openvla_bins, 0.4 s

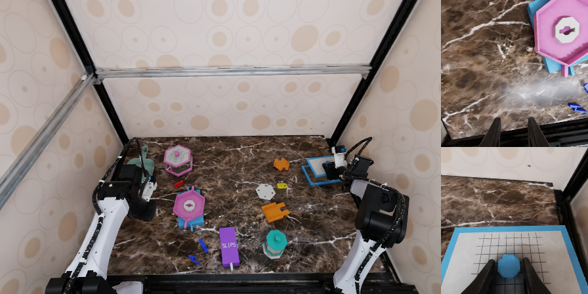R 498 82 1032, -13 -27 95, 99 -11 11, 31. L -259 239 795, 5 49 87, 98 14 -14, 27. Camera 907, -1 -67 -74

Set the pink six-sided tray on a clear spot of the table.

128 132 107 125 127 129 85 165 146 148 129 126 123 71
